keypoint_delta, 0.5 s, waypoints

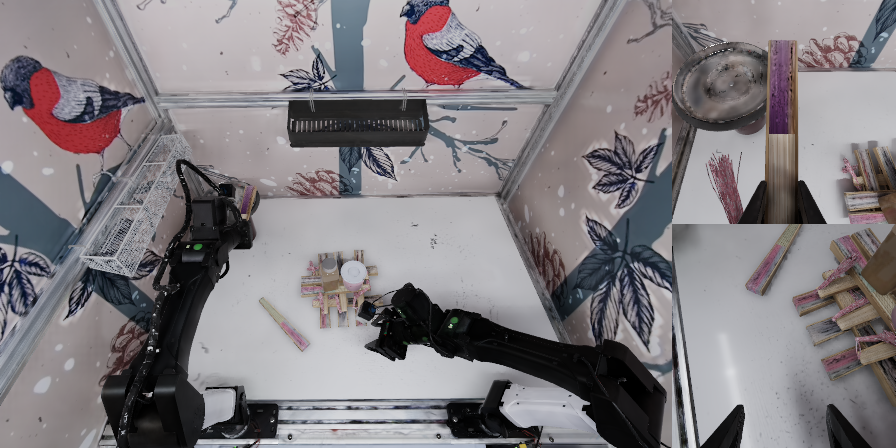R 83 790 286, -63 75 19, 32 4 95, 59. L -253 627 507, 1 62 78, 100 -1 -1, 22. Camera 895, -1 77 63, 100 1 0

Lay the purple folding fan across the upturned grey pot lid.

R447505488491496543526489537 L469494562462497506483496497
